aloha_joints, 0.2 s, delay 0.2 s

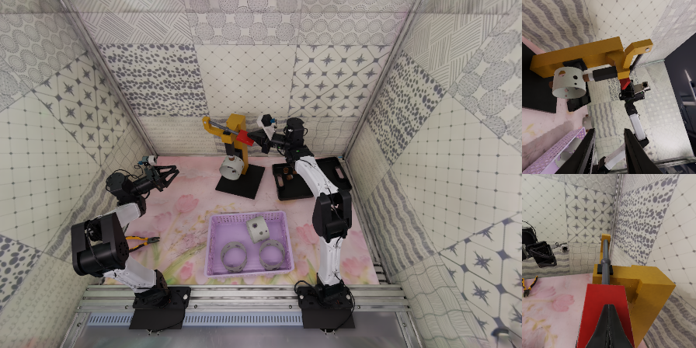R joints 16 117 109 6 -55 -11, 511 -23 368, 34 94 -3, 93 -33 14, 0. L joints 20 94 49 57 76 -90, 399 284 280, 56 -82 7, -19 -5 98, 32. Camera -118 -60 895, 63 -1 -78, 0 -100 1
[0.357, 1.633, 0.855, 0.995, 1.330, -1.576, 0.35, 0.273, 2.048, 1.904, 0.103, -0.961, -0.194, 0.00]

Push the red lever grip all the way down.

[0.357, 1.633, 0.855, 0.995, 1.330, -1.576, 0.35, 0.284, 2.081, 2.013, -0.257, -0.956, -0.184, 0.00]
